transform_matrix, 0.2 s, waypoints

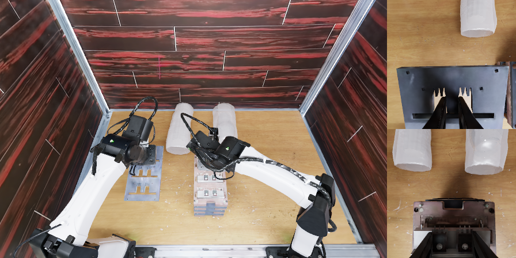R 283 -2 210, 49 6 -87, -1 -100 -7, 44. L 284 232 243, 45 0 -89, -1 -100 0, 12. Camera -111 57 890, 63 0 -78, 0 -100 -1
right matrix: 0.872 -0.009 0.489 0.283 -0.042 -0.997 0.057 -0.002 0.488 -0.070 -0.870 0.210; gripper: 0.044
left matrix: 0.894 -0.014 0.449 0.284 -0.013 -1.000 -0.005 0.232 0.449 -0.001 -0.894 0.243; gripper: 0.012

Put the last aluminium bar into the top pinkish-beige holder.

right matrix: 0.874 -0.005 0.486 0.283 -0.034 -0.998 0.051 -0.004 0.485 -0.061 -0.872 0.208; gripper: 0.000
left gripper: 0.000
